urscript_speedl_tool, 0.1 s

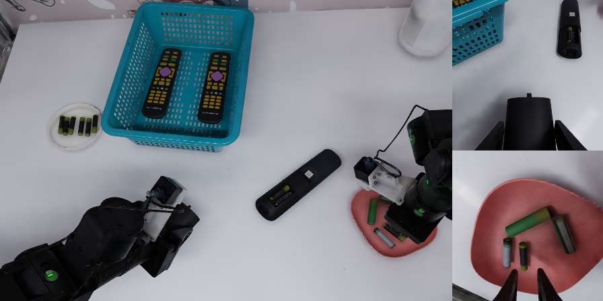R 284 675 214, 0 100 0, 71 -1 71, 19. L -111 648 209, 48 67 56, 76 0 -65, 50. Camera 724, -3 88 47, 100 3 0

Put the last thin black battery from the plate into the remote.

speedl(in_tool([0.001, 0.000, 0.020, 0.00, 0.00, 0.00]), a=5) # right
rq_move(200) # right
speedl(in_tool([0.000, 0.000, 0.000, 0.00, 0.00, 0.00]), a=5) # left
rq_move(117) # left
